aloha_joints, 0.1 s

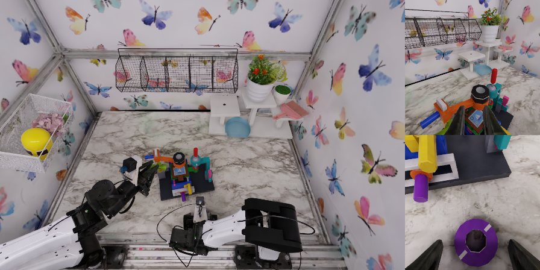R joints 84 95 38 -25 46 79, 145 -75 33, 72 1 -69, 2 -100 0, 78. L joints -50 45 23 19 -16 -1, 234 93 271, 82 -56 -5, -56 -83 0, 24. Camera -125 -75 881, 63 -1 -77, 0 -100 1
[-0.880, 0.792, 0.408, 0.329, -0.283, -0.021, 0.26, 1.460, 1.654, 0.655, -0.444, 0.809, 1.383, 0.82]

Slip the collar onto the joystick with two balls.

[-0.880, 0.792, 0.408, 0.329, -0.283, -0.021, 0.26, 1.443, 1.677, 0.636, -0.346, 0.807, 1.337, 0.83]
